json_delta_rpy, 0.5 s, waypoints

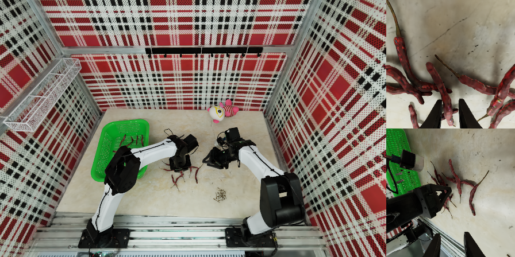R 291 -136 129, 13 69 -71, -13 -70 -70, 26. L 308 -7 22, 3 -2 -100, 19 -98 2, 19. Camera -127 -70 878, 64 0 -77, 0 -100 0

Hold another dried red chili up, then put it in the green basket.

{"right": {"position": {"x": 0.8, "y": 0.1, "z": -0.3}, "rotation": {"roll": 0.0, "pitch": -0.1, "yaw": -0.3}}, "left": {"position": {"x": -3.7, "y": 3.2, "z": -1.8}, "rotation": {"roll": 0.6, "pitch": 0.6, "yaw": -0.8}, "grip": 0.23}}
